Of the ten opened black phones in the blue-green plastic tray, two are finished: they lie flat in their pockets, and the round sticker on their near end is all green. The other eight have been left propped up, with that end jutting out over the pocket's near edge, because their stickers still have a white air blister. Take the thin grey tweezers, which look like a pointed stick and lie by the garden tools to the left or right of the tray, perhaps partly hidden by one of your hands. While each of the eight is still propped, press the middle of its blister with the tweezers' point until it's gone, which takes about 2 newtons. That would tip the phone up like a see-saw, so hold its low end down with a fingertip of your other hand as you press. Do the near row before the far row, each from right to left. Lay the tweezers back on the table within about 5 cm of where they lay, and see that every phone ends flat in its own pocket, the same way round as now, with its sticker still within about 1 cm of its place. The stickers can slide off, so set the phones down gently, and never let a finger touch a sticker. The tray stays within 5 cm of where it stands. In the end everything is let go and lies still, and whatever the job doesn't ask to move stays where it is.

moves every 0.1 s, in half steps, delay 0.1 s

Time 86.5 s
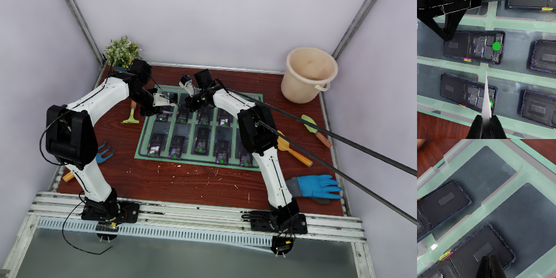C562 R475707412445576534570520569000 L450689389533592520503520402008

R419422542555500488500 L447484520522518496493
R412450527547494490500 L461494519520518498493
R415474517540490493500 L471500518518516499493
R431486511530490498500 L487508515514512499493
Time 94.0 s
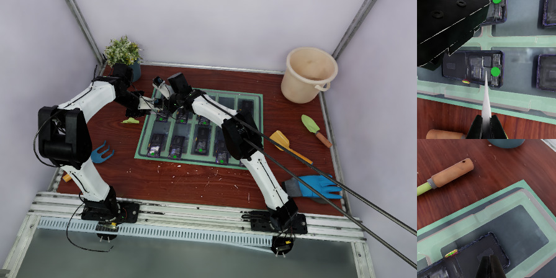C562 R452701412444567548560493580000 L438694391535591523493527404008

R500506502 L498504496
R500506502 L500504496
R500506502 L500504498
R500506502
R500506502
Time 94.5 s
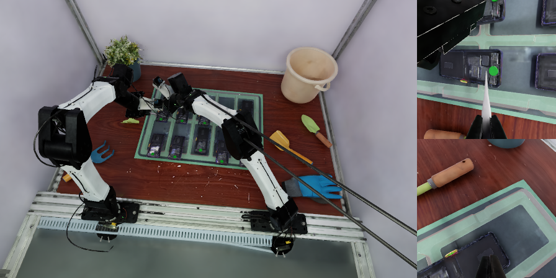C562 R452701413444567548560493580000 L438695390534591523493527404008

R500506502
R500506502
R500506502
R500508502
R500508500
R502510500
R502510500
R502498500 L499488488494500500493
R502488500 L498478476490500501493
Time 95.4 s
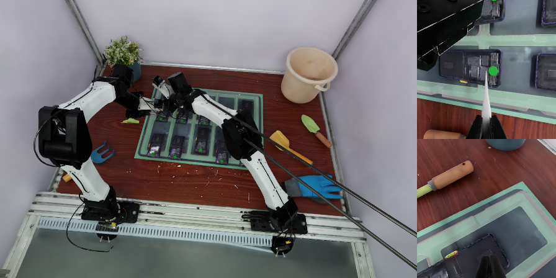C562 R452701413443567549560493580000 L438695390534591522493526404008

R506496496496500496500 L500444500502498496493
R511508489493500492500 L504406532517494491493
R517480491493504492500 L495400567533482483493
R520442494498506494500 L486412581540472475493
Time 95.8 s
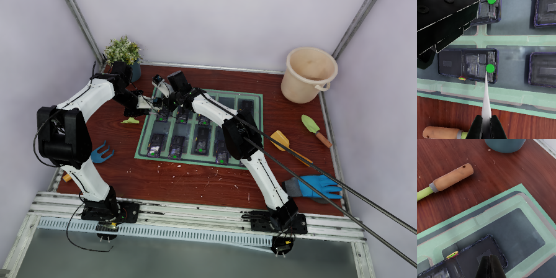C562 R452700413444567548560493580000 L437691391534592522494525403008

R535406487504512500500 L474438574536464473493
R551380480506520504500 L469456569530460472493
R569398464500524500500 L468468557524460472493
R573422462496526498500 L466466555522458472493
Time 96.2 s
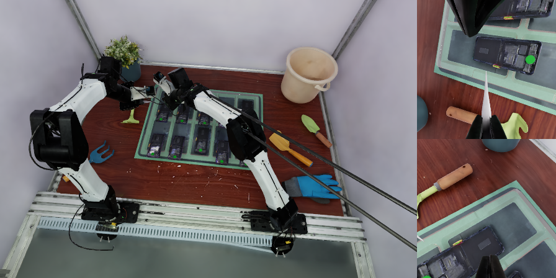C562 R456691410446568549563494577000 L431687400536585538514535408008

R584470451485528493500 L464466555522458472493
R594510441477530488500 L464464555522456474493
R607528429471532484500 L462466553520456474493
R612522423469534482500 L462468551520456474493
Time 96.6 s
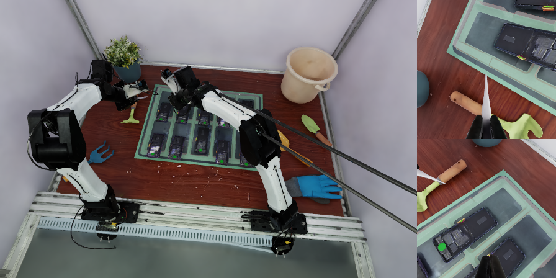C562 R466686402453573550571497570000 L423689405534581549538536415008

R616508419469536484500 L458470551518456475493
R620502416469538486500 L456476552518454475493
R624504414469538486500 L454478552518454477493
R626510412467538485500 L452484552516452477493
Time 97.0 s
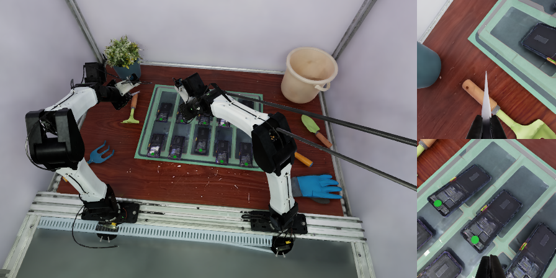C562 R480688389466583544581503559000 L416689410530576558559533427008

R623512410467538485500 L450486550514452477493
R621512406467538485500 L448488550514450477493
R621510406467538485500 L448488548514450479493
R621508406467538485500 L447488546516450479493
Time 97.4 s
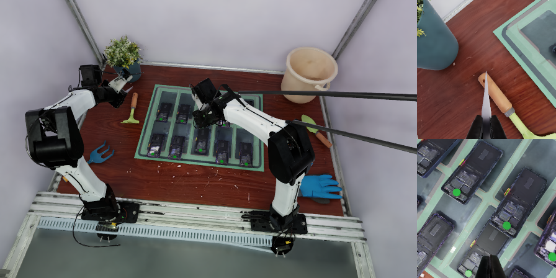C562 R495689376476591535590507544000 L409691414523572566578527443008

R619506406467538483500 L445488546516450479493
R619508402467536483500 L443488545516448479493
R619508400467536483500 L442484551518448478493
R618508398467536483500 L442480553521448480493
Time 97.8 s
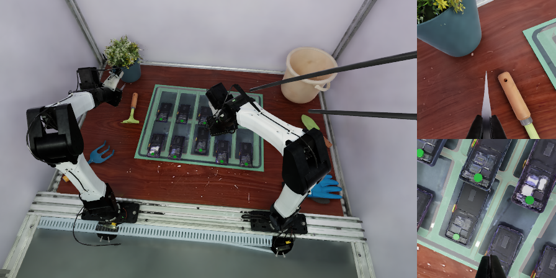C562 R510689364486596525596508526000 L402693418514569571591519463008

R615506403467536485500 L445474561526450478493
R609504407469536486500 L445468568530452478493
R600506418473534488500 L459488569530462480493
R589508427477530492500 L471508568527472482493
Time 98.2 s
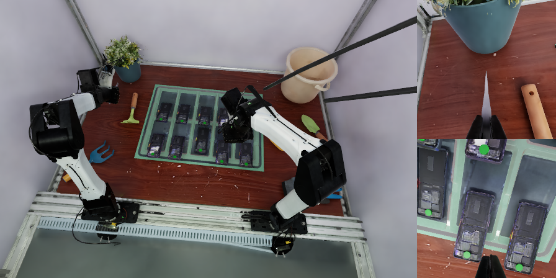C562 R525689354493599515600505507000 L395697423504566575598510486008

R574512446486526495500 L488528553519484484493
R561514461492524497500 L497540536511492489493
R544520478496518496500 L500528526510496493493
R531526490500512498500 L502520522508498495493
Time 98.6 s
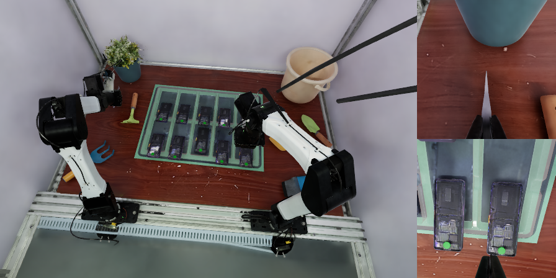C562 R534690349496599512600505493000 L393709426503567574600503494008

R521534492498508496500 L501510518508498497493
R519538488494504494500 L503506516508500497493
R517534485492502495500 L503500514508500497493
R519536480487502493500 L503498514508500499493
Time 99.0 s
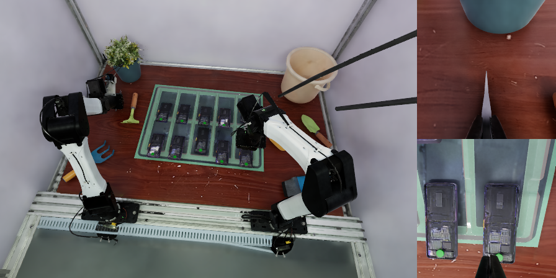C562 R536693349496599512599505490000 L393715426503569572600501495008

R520536476487502491500 L503498512506500500493
R520532474487502491500 L503498510506500498493
R522524472487502493500 L503498510
R522520470487502493500 L503498510
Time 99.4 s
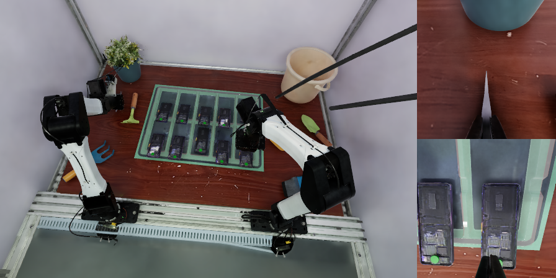C562 R536696349497599510599504489000 L393716426503569572600501495008

R520518472487500493500 L503498510
R520518472487500493500 L503498508
R518516475489500493500 L503498508
R520516474489500493500 L503498508
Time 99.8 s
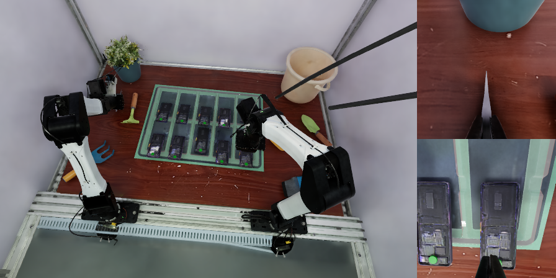C562 R536697349497599510599504489000 L394716426504569573600500495008

R520516474489500493500 L502498506
R520516474489500493500
R516512479489500493500
R511506485494500494500
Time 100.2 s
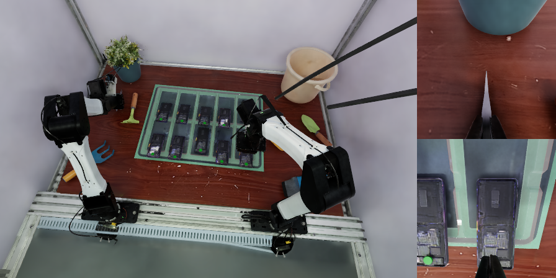C562 R537698347498600508599503489000 L394716427504568574600500495008

R509502491
R508502495
R506500498
hold
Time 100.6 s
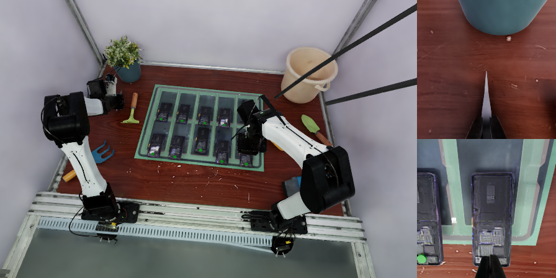C562 R538699346499600506599501489000 L394716427504567574600500495008

hold
hold
hold
hold
R498500500500500500540 L500498500500500502529
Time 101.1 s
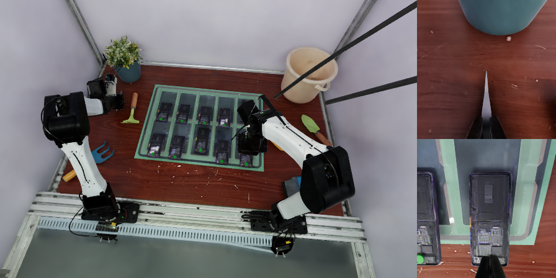C562 R538699346500600505599501489000 L394716427504567574600500495008

R498500500500500500540 L500498500500500502529
R498500500500500500540 L498498500500500502522
R498500500500500500528
R498500500500500502521
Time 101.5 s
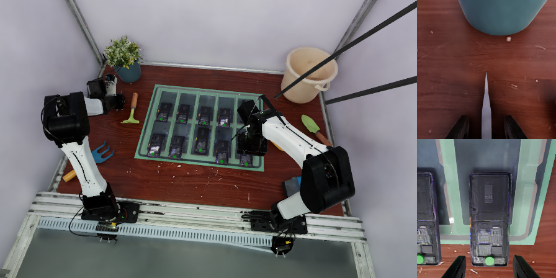C562 R538699346500600505599500489053 L394715427504567574600500495035

R498500500500500500507
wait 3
L498488502502500502500
L498476502506500502500
R498500506502500502500 L502448494504500502500
R497500510504500502500 L503420486
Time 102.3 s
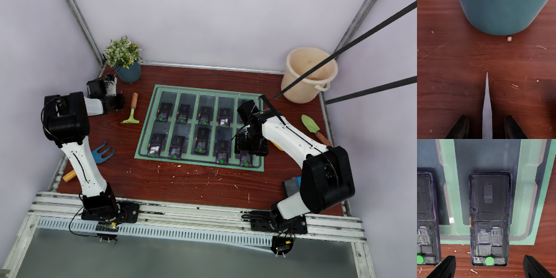C562 R539699346500600505599500489066 L393715427504568574600500495035

R492502521510500505500 L504390476496500500500
R486506531515500507500 L502374472490498499500
R486520531515500507500 L501396464480496500500
R486532527513500507500 L501420456474494502500
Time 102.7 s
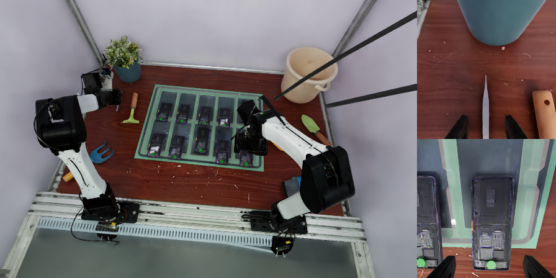C562 R538699347499600508599502489066 L394702424503569572600500496035

R493540513506500504500 L516460425466492507500
R498538502502500502500 L534484401461492509500
R500530496500500500500 L557490387463496509500
R500522494498500500500 L569496378463496509500
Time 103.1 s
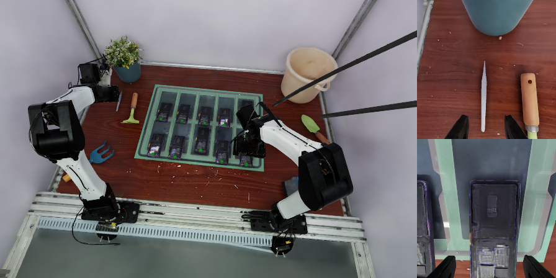C562 R538705347499600508599502489066 L397696416499579561600503497035

R500518496 L570498374462496507500
R502514496498500500500 L570496374462496507500
R502512494498500500500 L571492376464496505500
R502508494496500500500 L571492376464496505500
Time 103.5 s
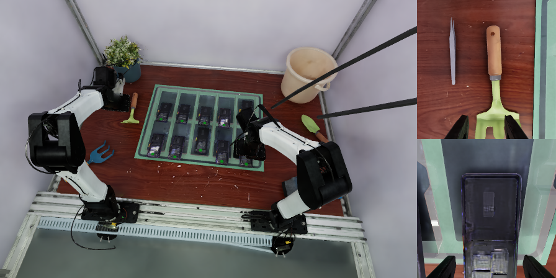C562 R539708346500600506599501489066 L411696399498588547600506493036

R500506494 L571490378464496505500
R500504496 L571488380466494503500
L571484384466494503500
L571478388468492501500
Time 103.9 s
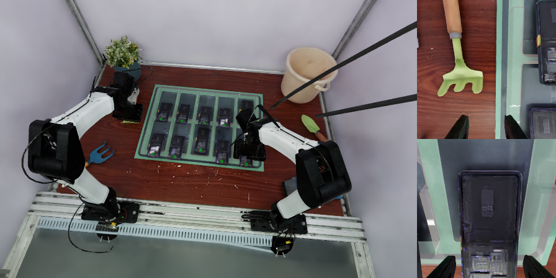C562 R539709345500600505599500489066 L425695383498595532599506488036

L576476396470492498500
L581470405472490498500
L585474411472490496500
L587486411470490496500
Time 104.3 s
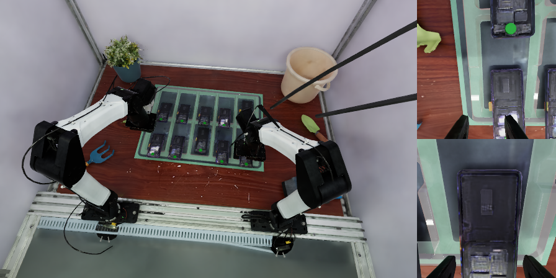C562 R539709345500600505599500489066 L440693369499598518599504485036

L580500418470488498500
L572508426472488498500
L558504445482488497500
L547500462490488497500
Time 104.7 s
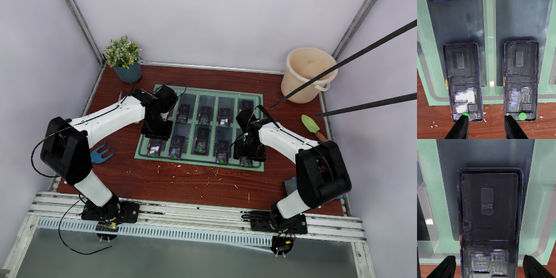C562 R539709345500600504599501489066 L455694359501600507599501484036

L534498477494490496500
L527498488498492498500
L516500495498492498500
L506500496500494500500
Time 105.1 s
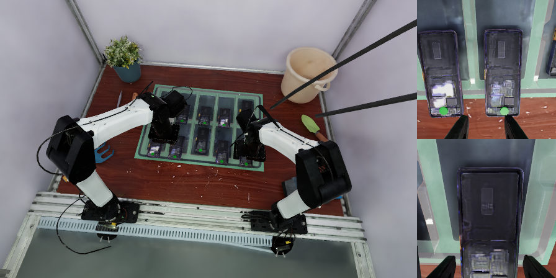C562 R539709345500600504599501489066 L461695355501600505599499487036

hold
L500496496
L498496494
L498496494
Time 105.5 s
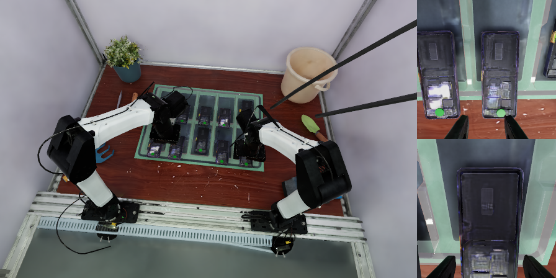C562 R539709345500600504599501489066 L462695355502600505599499488036

L496496494
L496496496
L498496498
L498496498
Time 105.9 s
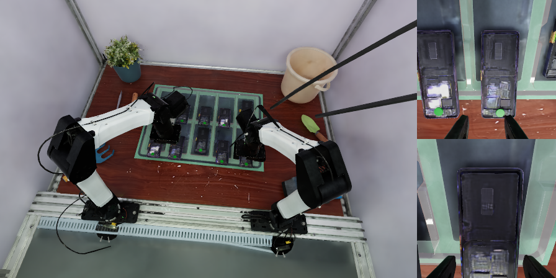C562 R539709345500600504599501489066 L462695355502600505599499489036

L498496498
hold
hold
hold
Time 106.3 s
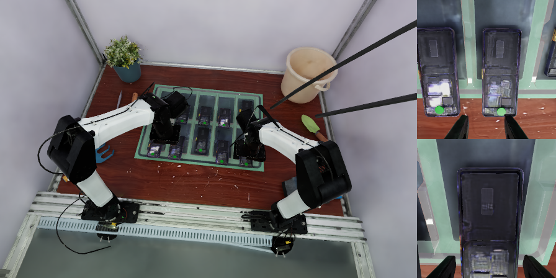C562 R539709345500600504599501489066 L461695355501600505599499489036

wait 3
R500500502500500500495
R500500502500500500495
R500500502500500500494
R500500500500500500494
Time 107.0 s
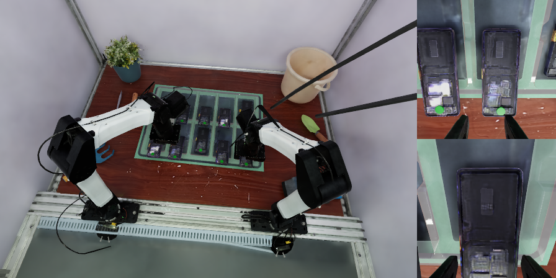C562 R539709345500600504599501488062 L461695355501600505599499489036

R500500500500500500494
R500500500500500500494
R500500500500500500494
R500500500500500500494
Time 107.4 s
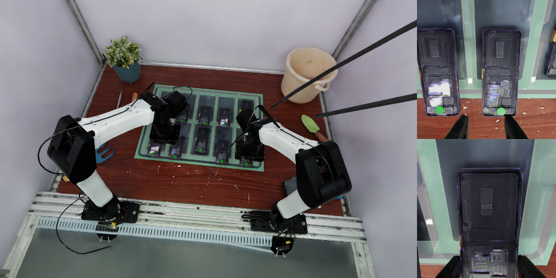C562 R539709345500600504599501488053 L461695355501600505599499489036

R500500500500500500494
R500500500500500500495
R500500500500500500495
R500500500500500500507
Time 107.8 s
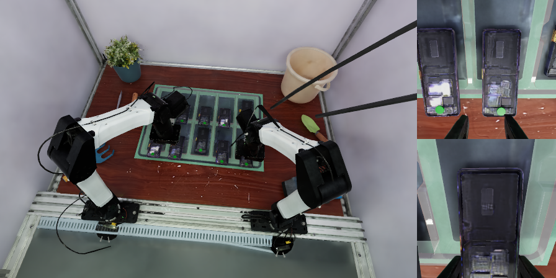C562 R539709345500600504599501488052 L461695355501600505599499489036

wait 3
R500496504
R501492508502500498500
R502488528506500500500
R502484550510502499500
